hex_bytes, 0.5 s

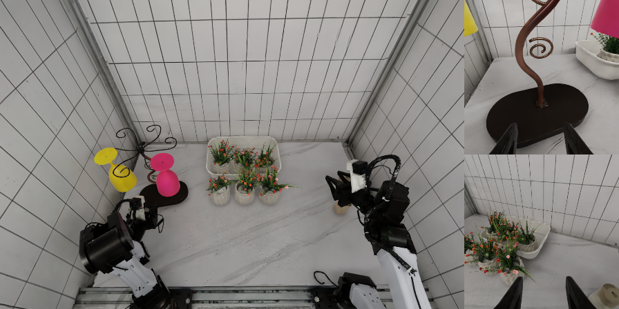R 325 612 431, -38 22 90, 92 1 38, 43. L -340 808 447, 13 17 98, 99 -1 -13, 43. Camera 905, -1 75 66, 100 2 0

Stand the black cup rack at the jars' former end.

8008008008008008008818027FB801801808806873
